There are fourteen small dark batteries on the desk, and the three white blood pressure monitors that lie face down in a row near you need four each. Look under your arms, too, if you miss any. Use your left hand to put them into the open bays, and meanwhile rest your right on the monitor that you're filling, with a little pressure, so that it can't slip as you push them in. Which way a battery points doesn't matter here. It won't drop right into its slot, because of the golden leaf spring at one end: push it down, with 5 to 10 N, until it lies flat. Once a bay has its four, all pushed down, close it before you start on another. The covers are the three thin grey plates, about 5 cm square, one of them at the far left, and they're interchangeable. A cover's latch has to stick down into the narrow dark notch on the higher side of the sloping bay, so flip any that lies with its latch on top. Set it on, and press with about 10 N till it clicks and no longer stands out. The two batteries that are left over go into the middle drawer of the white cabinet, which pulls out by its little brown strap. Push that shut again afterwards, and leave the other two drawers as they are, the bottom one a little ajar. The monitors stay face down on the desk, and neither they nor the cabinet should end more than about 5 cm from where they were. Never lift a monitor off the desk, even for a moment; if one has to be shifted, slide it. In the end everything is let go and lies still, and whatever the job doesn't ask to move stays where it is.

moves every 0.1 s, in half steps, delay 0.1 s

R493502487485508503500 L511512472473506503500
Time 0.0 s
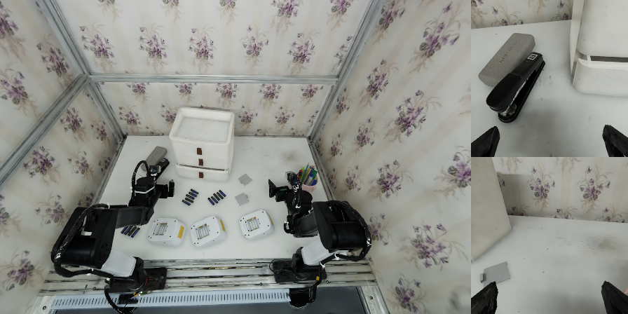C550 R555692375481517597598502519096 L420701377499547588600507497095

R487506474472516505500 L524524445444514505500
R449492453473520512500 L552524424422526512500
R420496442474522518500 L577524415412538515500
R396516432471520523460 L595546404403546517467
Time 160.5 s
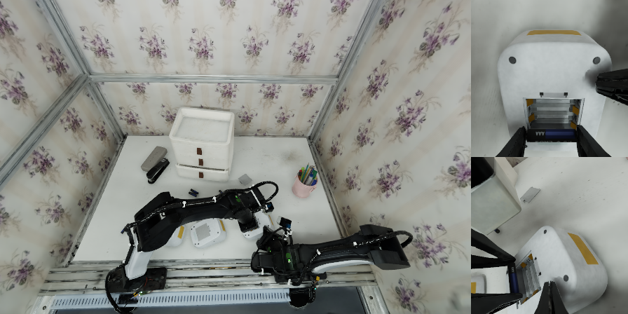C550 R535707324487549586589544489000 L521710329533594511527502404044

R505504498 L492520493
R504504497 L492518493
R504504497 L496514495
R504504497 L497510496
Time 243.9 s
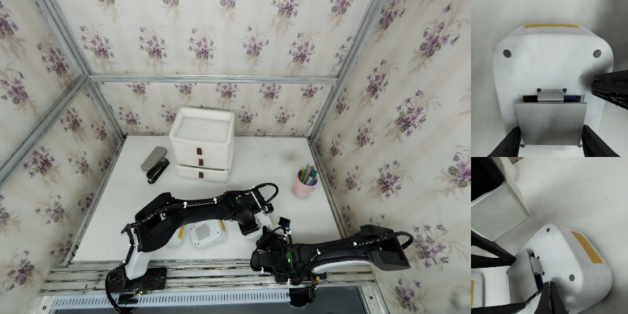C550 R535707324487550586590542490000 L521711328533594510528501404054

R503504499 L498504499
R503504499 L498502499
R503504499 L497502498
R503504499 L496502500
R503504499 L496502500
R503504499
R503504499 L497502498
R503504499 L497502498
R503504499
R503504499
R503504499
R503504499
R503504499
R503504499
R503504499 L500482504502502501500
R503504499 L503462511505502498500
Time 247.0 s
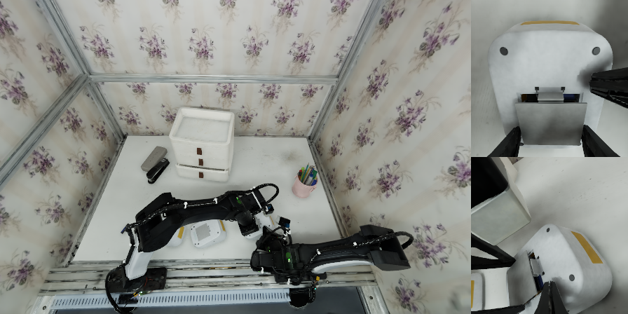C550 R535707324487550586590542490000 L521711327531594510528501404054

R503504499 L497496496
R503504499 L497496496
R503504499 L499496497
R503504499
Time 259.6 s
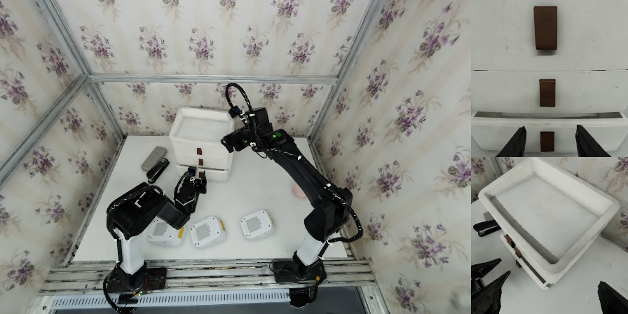C550 R499642391450558564578499562089 L464692384512510599599501488044

hold
hold
hold
R488508521 L502504517499502502500
R477512542 L503504536
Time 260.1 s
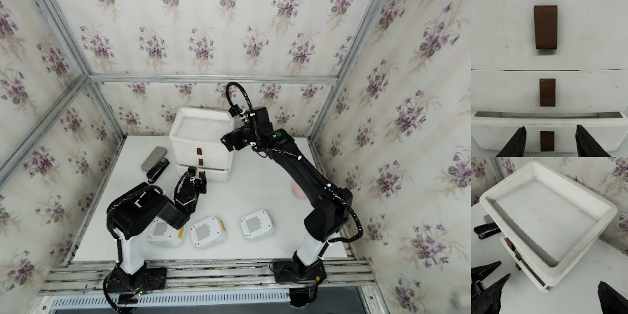C550 R498641392449557565578499562089 L464692384511510599599501488044

R461522561 L502504545
R454530566497502498500 L506506542495504504500
R449528566 L509510533494504506500
R446520564 L512512527494506506500
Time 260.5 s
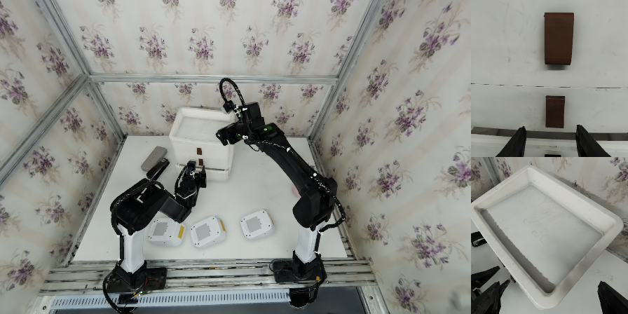C550 R493643403450556566579499561089 L463690391509508599600499491044

R451522551497500501500 L510514524494506506500
R457530540497500501500 L509514521494504506500
R476544519 L508512514494504506500
R485548506496500500500 L509512505494504506500
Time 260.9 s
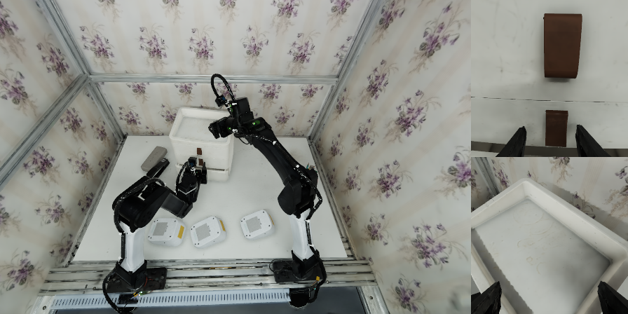C550 R485646413449555567579499561089 L463690396509508599600499491044

R492546498 L507514499494504506500
R495550493 L505514498494504506500
R500538488498500499500 L505512498495504504500
R504532484497500498500 L505512498495504504500
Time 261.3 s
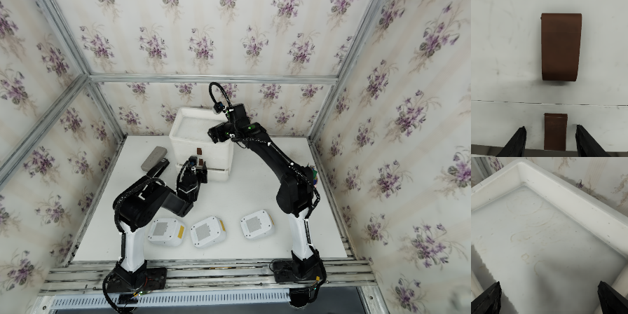C550 R484654414450556566579499561089 L464690396509508599600499491044

R519566470481502489500 L505510498497504505500
R529598457468504480500 L504508500
R542640441450504470500 L503504499
R556682428436506459500
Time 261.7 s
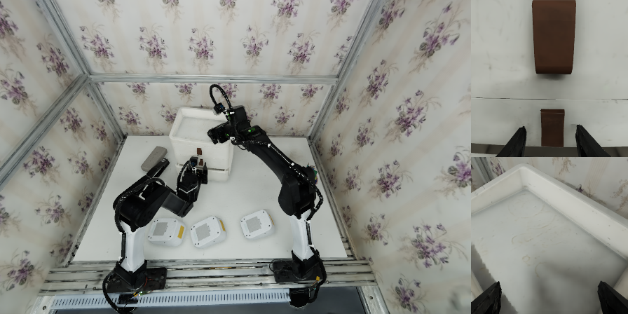C550 R483654414449553567579498562089 L464692396511510599599501489044

R568718416423508453500
R576754401409508445500
R581782392401510440500
R589810382390512434500
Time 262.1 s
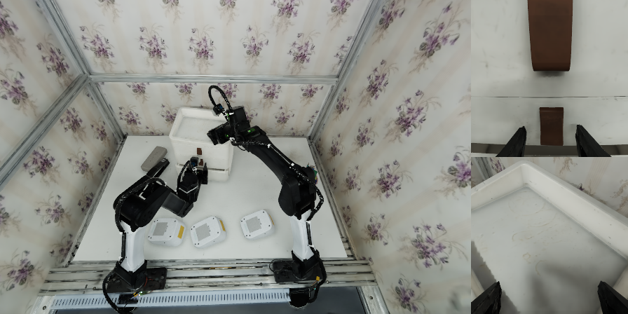C550 R483655414449554568578495562089 L464692396511511599599502489044

R592820382388512435500
R593828380385514435500
R593820380388514437500
R593818380387514439500
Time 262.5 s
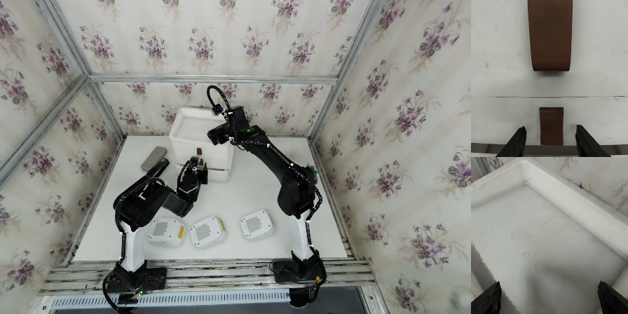C550 R483655414451555568578494562089 L464692396511511599599502489044

R593818380387514439500
R593818380387514439500
R593818380387514439500
R593818380387514439500
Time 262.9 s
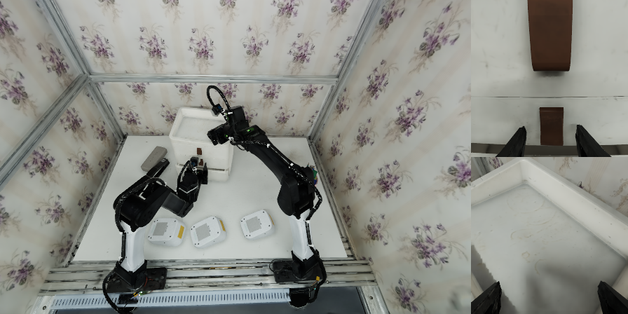C550 R483655414451555568578493562089 L464692396511511599599502489044

R593818380387514439500
R593818380387514439500
R593818380386514441500 L500498500501500498465
R593818380386514441500 L500498500501500498465
R593818380386514441500 L500498500501500498481
R593818380386514441500 L500498500501500498490
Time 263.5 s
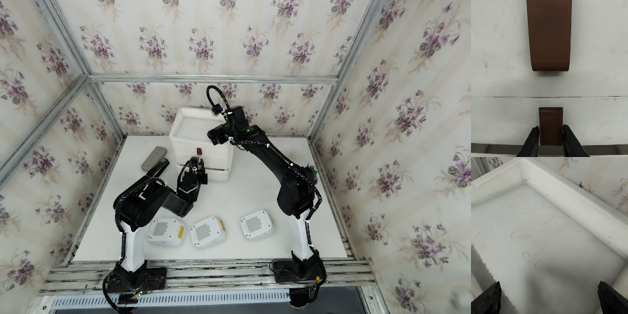C550 R483655414451555568578493562089 L464692396511511599599502488020

R593818380388514442500 L500498500501500498490
R593818380388514442500 L500498500501500498490
R593818380386514441500 L495496484
R593818380388514442500 L493492468503498499490
R593818380388514442500 L493496455
R593818380388514442500 L492500449498500499490
R593818380386514441500 L493500464
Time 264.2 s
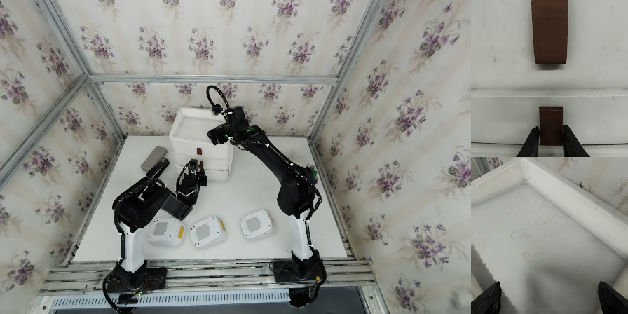C550 R483655414451555568578493562089 L464692392511510599599502488020

R593818380386514441500 L494498478
R593818380388514442500 L498498487
R593818380388512442500 L499498490
R593818380388514442500 L496498491
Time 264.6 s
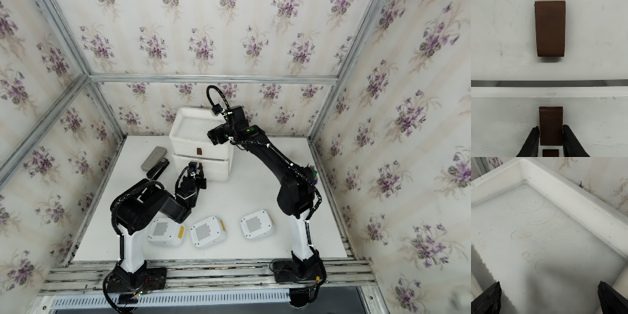C550 R483655414451556568578493562089 L464692390511510599599502488020

R593818380388514442500 L496498491
R593818380388514442500 L498498492
R593818380388514442500 L500500496
R593818380388514442500
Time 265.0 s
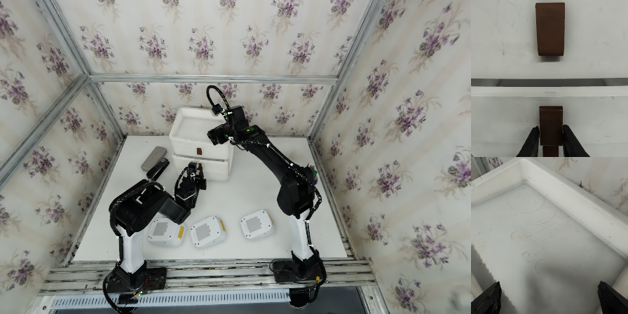C550 R483655414451556568578493562089 L463692389511510599599501488020

R593818380388514442500
R593818380388514442500 L494502478495498502490
R593818380388514442500 L489506457491498504490
R593818380388514442500 L484508438486498504490
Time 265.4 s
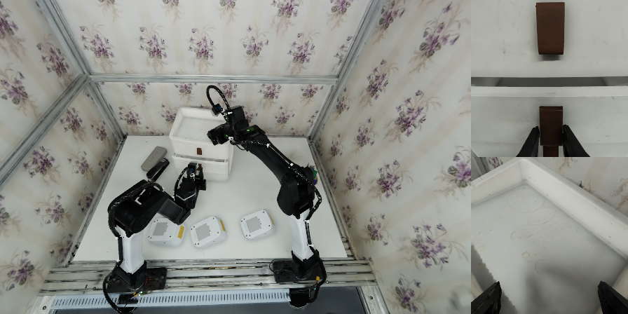C550 R483655414451556568578493562089 L463692387512512599599501488020

R593818380388514442500 L483508433485496506490
R593818380388514442500 L485510432485498506490
R593818380388512442500 L484512434485498506490
R593818380388514442500 L483512433484498507490
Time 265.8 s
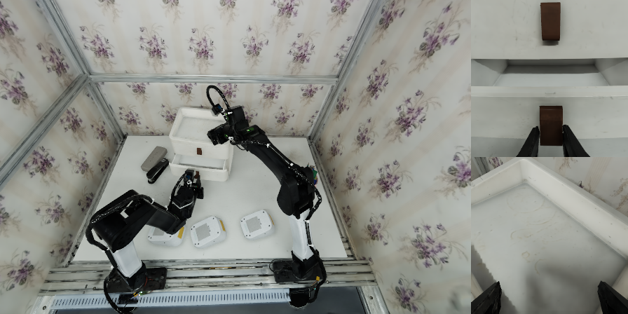C550 R483655414451556568578493562089 L462691375512518598599501488020

R593818380388514442500 L483514433484498507490
R593818380388514442500 L484512431484498507490
R593818380388514442500 L484512431484498507490
R593818380388514442500 L488506443488498505490
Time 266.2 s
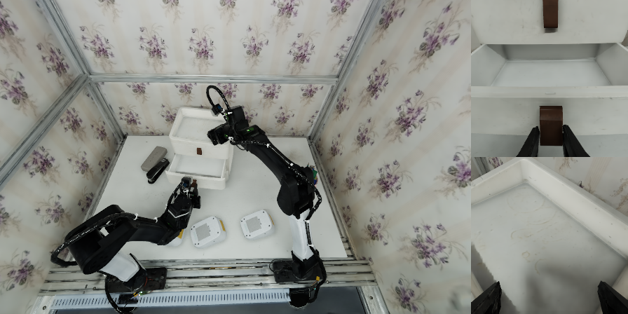C550 R483655414451556568578493562089 L460691364512524596599502487020

R593818380388514442500 L492498457493498501490
R593818380388514442500 L495502476
R593818380388514442500 L498502492
R593818380388514442500
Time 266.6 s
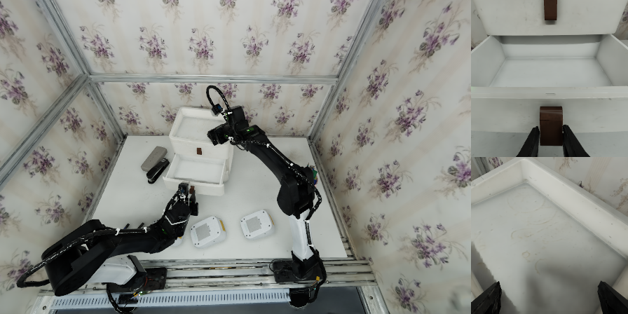C550 R483655414451556568578493562089 L459690357512528595599501487020

R593818380388514442500
R593818380388514442500 L498498503
R593818380386514441500 L500496504
R593818380386514441500 L500496504
R593818380388514442500 L500496504
R593818380388514442500 L500496504
R593818380388514442500 L500496504
R593818380388514442500 L501496503
R593818380388514442500 L501496503
R593818380388514442500 L500496504
R593818380388514442500 L500494504
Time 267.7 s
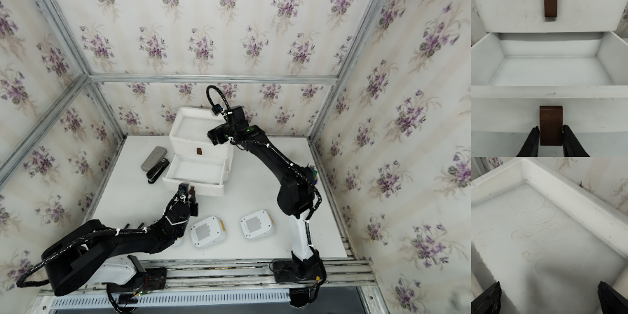C550 R483655414452556568578493562089 L458691356512528595599501487020

R593818380388514442500 L499494502
R593818380388514442500 L499494502
R593818380388514442500 L499494502
R593818380388514442500 L499494502
R593818380388514442500 L499494502
R593818380388514442500 L499496502
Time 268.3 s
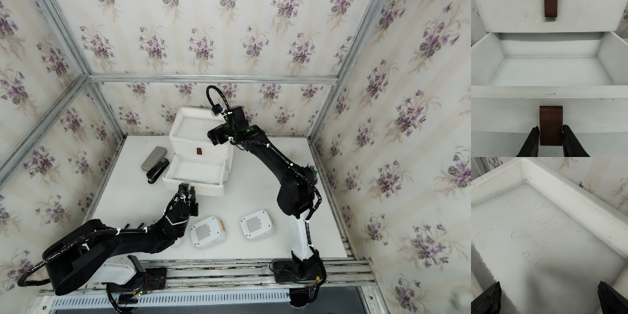C550 R483655414452556568578493562089 L459691356512528595599501488020

R593818380388514442500 L499496502
R593818380388514442500
R593818380388514442500 L500498500502500501525
R593818380388514442500 L502498501502502501525
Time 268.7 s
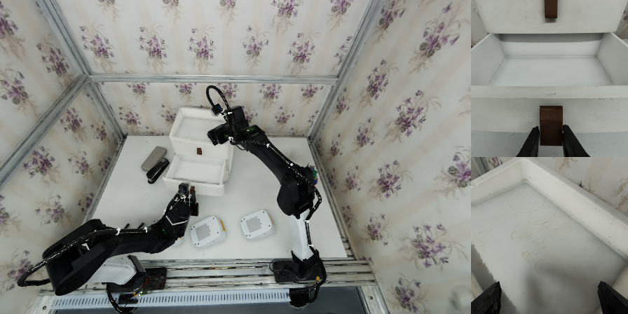C550 R483655414452556568578493562089 L459691357511528595599501488023

R593818380388514442500 L503500499500502500518
R593818380388514442500 L505512496496506503500
R593818380388514442500 L506516494494508503500
R593818380388514442500 L506516494494508503500
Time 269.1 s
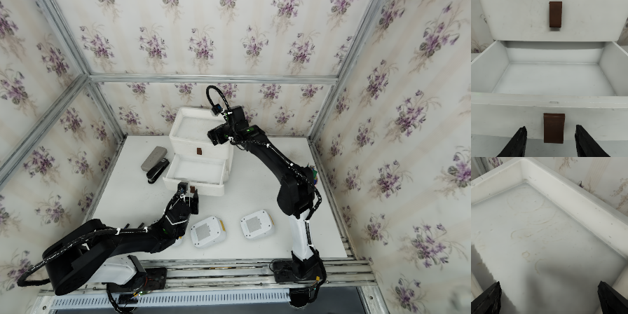C550 R483655414452556568578493562089 L458688357509525596600500490043

R593818380388514442500 L503510479495506502500
R593818380388514442500 L497506464496504503500
R593818380388514442500 L494506465
R593818380388514442500 L490512476495500504500
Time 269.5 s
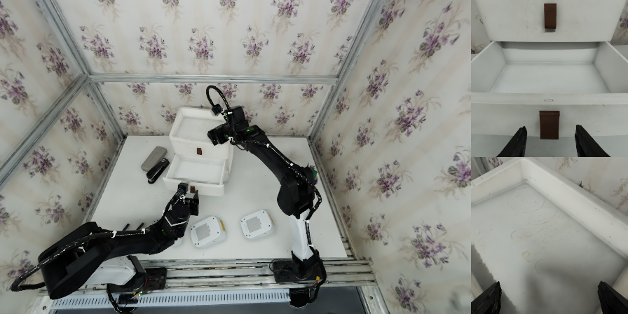C550 R483655414452556568578493562089 L459687355513524596599500487043

R593818380388514442500 L485522489493496505500
R593818380388514442500 L486522492493496505500
R593818380388514442500 L488518493495496504500
R593818380388514442500 L491514492
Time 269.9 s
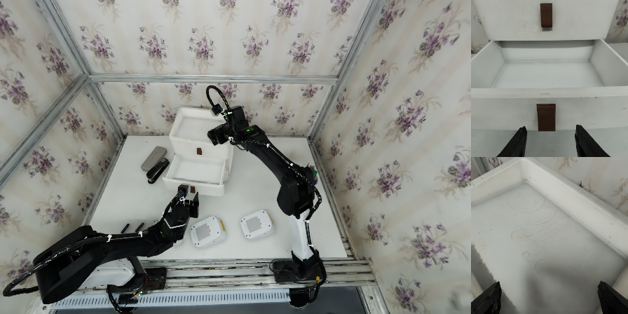C550 R483655414452556568578493562089 L459687354513526596599501486043

R593818380388514442500 L490512494
R593818380388514442500 L493508496
R593818380388514442500 L497504498
R593818380388514442500
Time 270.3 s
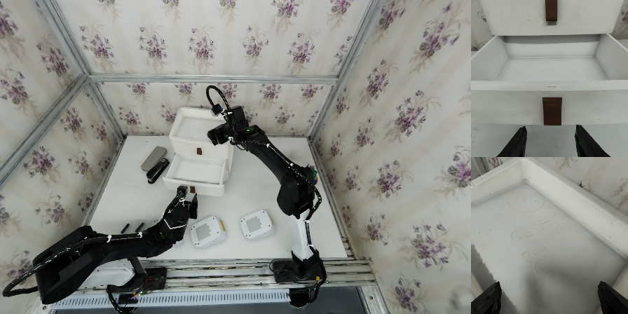C550 R483655414452556568578493562089 L458689353511527596599502488043

R593818380388514442500
R593818380388514442500
R593818380388514442500
R593818380388514442500 L467514472480488507500
R593818380388514442500 L434528447461476517500
R593818380388514442500 L393540429443456503518
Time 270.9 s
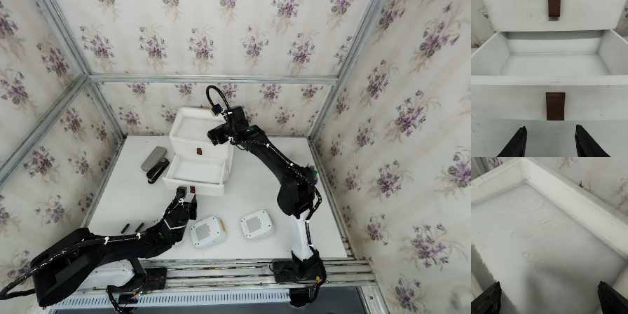C550 R483655414452556568578493562089 L456690351509531595599503490043

R593818380388514442500 L366556425431440489518
R593818380388514442500 L351582421420430476510
R593818380388514442500 L349592418416424466500
R593818380388514442500 L360590419416422458500
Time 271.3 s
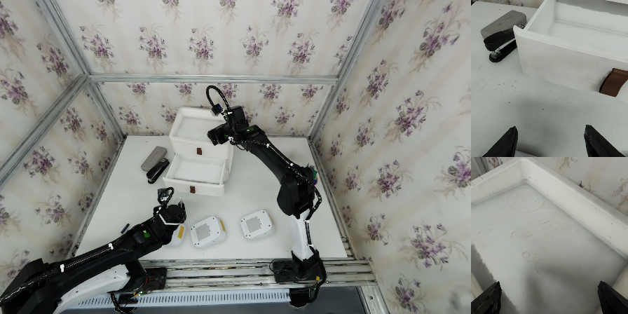C550 R483655414452556568578493562089 L438693343489555583598492518060

R593818380388514442500 L373580420422424452500
R593818380388514442500 L376572426426426452500
R593818380388514442500 L381564434432430453500
R593818380388514442500 L396558444439442461500
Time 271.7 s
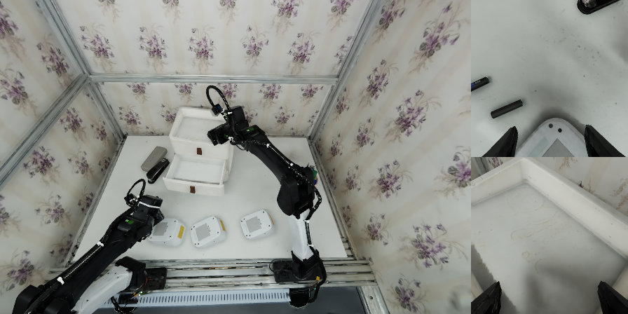C550 R483655414452556568578493562089 L415704335473580553579487560061

R593818380388514442500 L411554455447456468500
R593818380388514442500 L448544471461476476500
R593818380388514442500 L469534485473486483500
R593818380388514442500 L492516498486498488500
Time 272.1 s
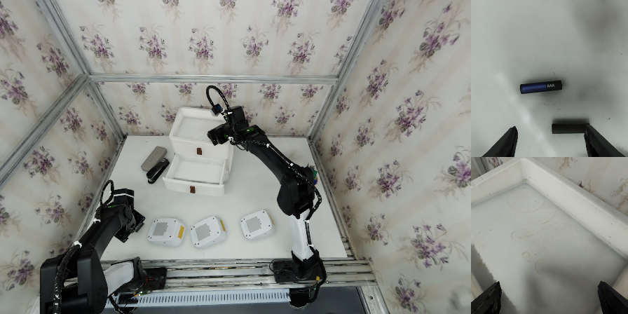C550 R483655414452556568578493562089 L396715325475596514548500588061

R593818380388514442500 L500504504495502493500
R593818380388514442500 L500494509
R593818380388514442500 L500492509
R593818380388514442500 L500492509
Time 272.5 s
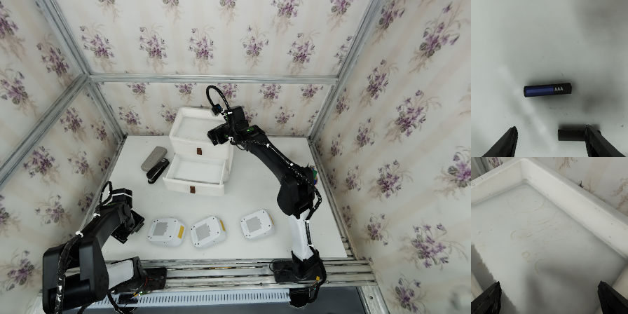C550 R483655414452556568578493562089 L396717324478597509548502588061

R593818380388514442500 L500492509
R593818380388514442500 L499502511
R593818380388514442500 L500516509501502498500
R593818380388514442500 L500528500
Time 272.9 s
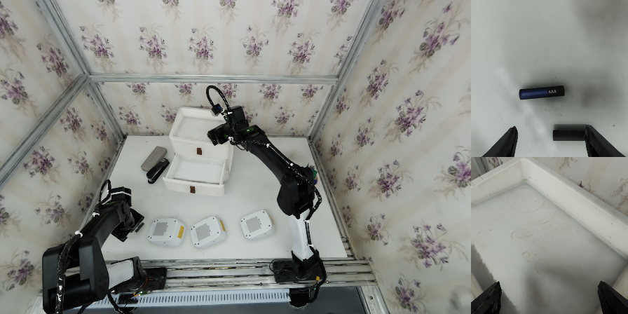C550 R483655414452556568578493562089 L395716326479597511549501587061

R593818380388514442500 L501532494498500499500
R593818380388514442500 L503528486
R593818380388514442500 L503522486494500499500
R593818380388514442500 L504514489
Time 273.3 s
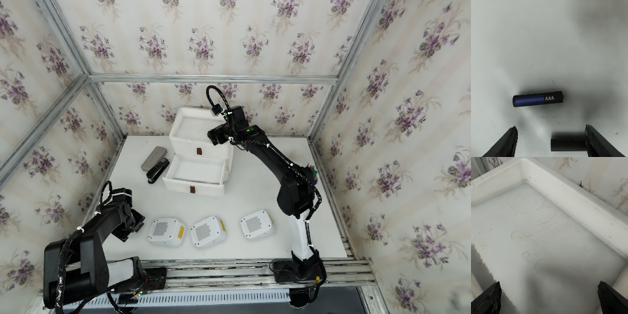C550 R483655414452556568578493562089 L395718327479597512549500587061

R593818380388514442500 L504514489
R593818380388514442500 L504514489
R593818380388514442500 L502514488
R593818380388514442500 L502512488
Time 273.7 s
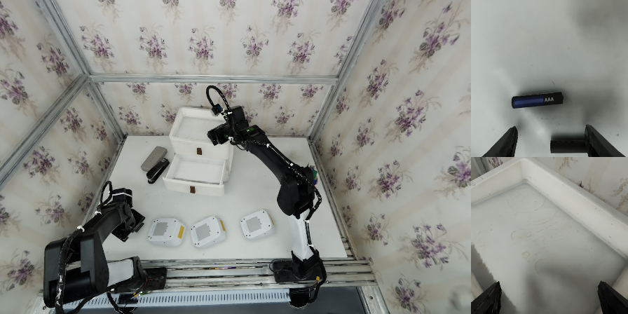C550 R483655414452556568578493562089 L395719327479597512549500587061

R593818380388514442500 L503508490
R593818380388514442500 L500502496
R593818380388514442500
R593818380388514442500
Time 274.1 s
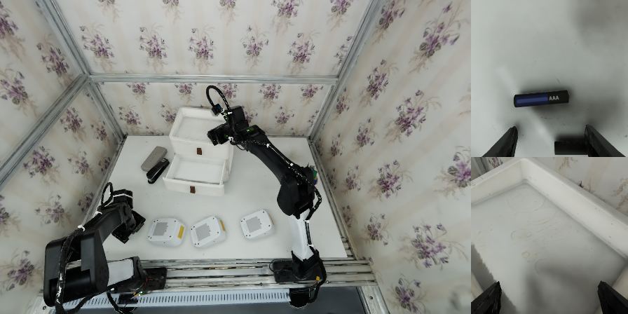C550 R483655414452556568578493562089 L396720326479597510549501587061

R593818380388514442500 L502486501
R593818380388514442500 L502472505502500501500
R593818380388514442500 L490456510504496500500
R593818380388514442500 L478440520506492501500
R593818380388514442500 L457448531508488502500
R593818380388514442500 L440464533507484504500
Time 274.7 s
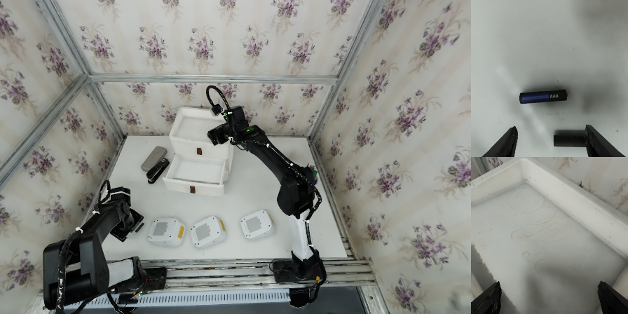C550 R483655414452556568578493562089 L394716327479597510547501588061

R593818380388514442500 L456496512500488500500
R593818380388514442500 L477518496494494499500
R593818380388514442500 L491512500
R593818380388514442500 L496504503
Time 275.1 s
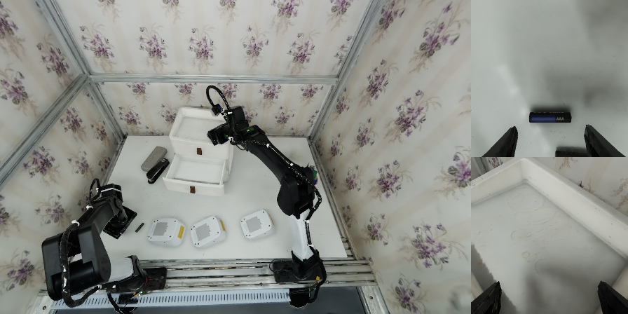C550 R483655414452556568578493562089 L388715328478597508540502591061

R593818380388514442500 L496500503
R593818380388514442500 L496498503
R593818380388514442500 L496498503
R593818380388514442500 L497498501
R593818380388514442500 L495506504502500501500
R593818380388514442500 L493516508503500502500
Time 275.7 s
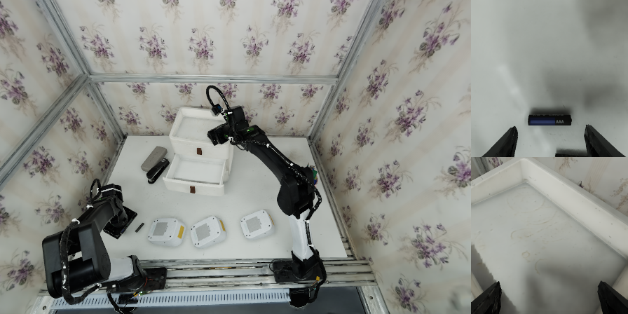C550 R483655414452556568578493562089 L388716328479597507541502591061

R593818380388514442500 L496524503
R593818380388514442500 L499528497500500500500
R593818380388514442500 L498516499
R593818380388514442500 L497508505
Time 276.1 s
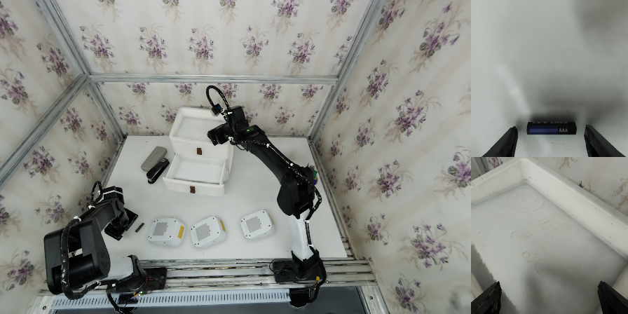C550 R483655414452556568578493562089 L388719328478597507541502591061

R593818380388514442500 L497502505
R593818380388514442500
R593818380388514442500
R593818380388514442500
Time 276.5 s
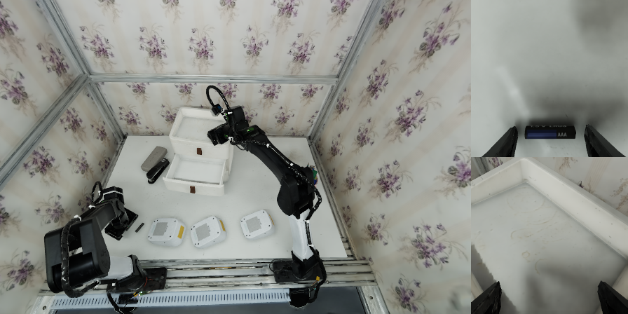C550 R483655414452556568578493562089 L388720328478597508541502591061

R593818380388514442500
R593818380388514442500
R593818380388514442500 L500502500500498500476
R593818380388514442500 L500502500500498500476
R593818380388514442500 L500502500498500499486
R593818380388514442500 L501502498498500499492
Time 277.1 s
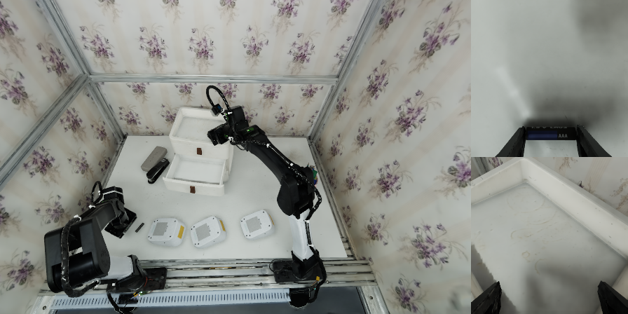C550 R483655414452556568578493562089 L387720328478597508541502591045

R593818380388514442500 L501502498498500499493
R593818380388514442500 L501502498498500499493
R593818380388514442500 L505490491495500497490
R593818380388514442500 L508480486493500496490
R593818380388514442500 L509450480490502497490
R593818380388514442500 L510420478489506496490
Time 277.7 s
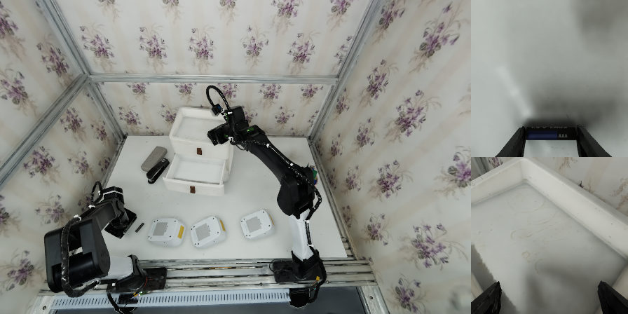C550 R483655414452556568578493562089 L388720327479597506541503591045

R593818380388514442500 L515372502496522503490
R593818380388514442500 L524342518499538506490
R593818380388514442500 L553356544499566513490
R593818380388514442500 L579382560496586519490
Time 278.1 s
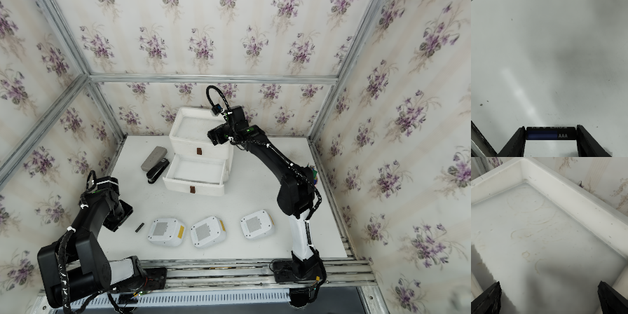C550 R483655414452556568578493562089 L389702331477597511550502586045

R593818380388514442500 L593418559491600520490
R593818380388514442500 L589434562493604521490
R593818380388514442500 L580442561494606524490
R593818380388514442500 L579444563495608525490
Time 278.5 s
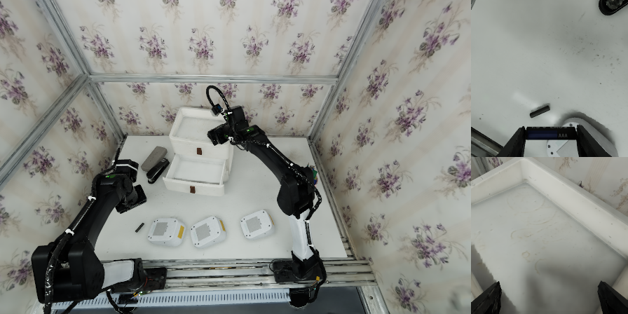C550 R483655414452556568578493562089 L403690341478595521583507556045

R593818380388514442500 L579442563496610523490
R593818380388514442500 L577440564498612524490
R593818380388514442500 L578442562497614521490
R593818380388514442500 L581444559497618521490
